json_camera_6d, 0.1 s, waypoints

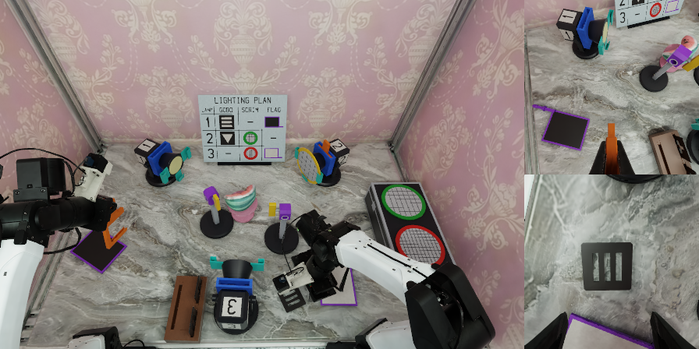R 116 292 828, -21 68 71, -39 -72 57, 76. L -342 72 707, 16 0 99, 97 20 -16, 8. Camera 879, 1 -63 -77
{"right": {"position": [0.116, 0.292, 0.828], "rotation": [-0.896, 0.153, -0.417, -0.390, -0.722, 0.572], "gripper": 0.076}, "left": {"position": [-0.342, 0.072, 0.707], "rotation": [0.201, -0.979, -0.035, 0.966, 0.204, -0.157], "gripper": 0.008}}

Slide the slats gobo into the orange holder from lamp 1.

{"right": {"position": [0.110, 0.295, 0.823], "rotation": [-0.887, 0.122, -0.446, -0.390, -0.717, 0.578], "gripper": 0.076}, "left": {"position": [-0.342, 0.072, 0.707], "rotation": [0.196, -0.980, -0.028, 0.968, 0.198, -0.154], "gripper": 0.000}}
